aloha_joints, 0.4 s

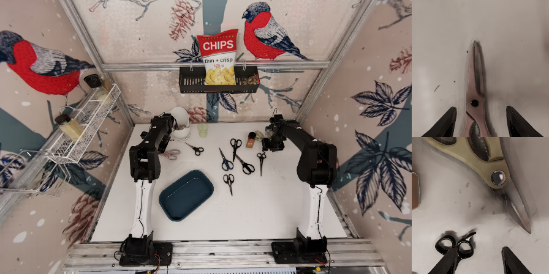R joints 1 132 110 -61 0 -1, 479 -300 38, 13 0 -99, 1 -100 0, 48. L joints -4 147 135 -75 -23 -84, 501 335 41, 5 40 -91, 99 -16 -1, 56. Camera -51 62 796, 64 0 -77, -1 -100 -1
[-0.062, 2.562, 2.356, -1.313, -0.397, -1.458, 0.65, 0.023, 2.295, 1.927, -1.056, 0.000, -0.020, 0.56]

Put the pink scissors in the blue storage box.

[-0.063, 2.539, 2.280, -1.266, -0.394, -1.440, 0.65, 0.023, 2.295, 1.927, -1.056, 0.000, -0.020, 0.55]
